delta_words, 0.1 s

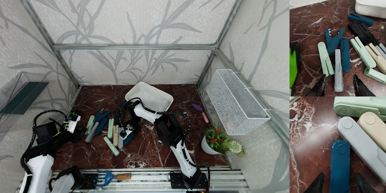R -94 761 295, -28 87 -41, -80 2 60, 49. L -369 648 289, 26 65 71, 95 -1 -33, 44. Camera 795, 0 77 64, 100 0 0

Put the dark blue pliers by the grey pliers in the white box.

R left 1 down 5 near 1 tipaway 0 close 1 L right 0 close 1
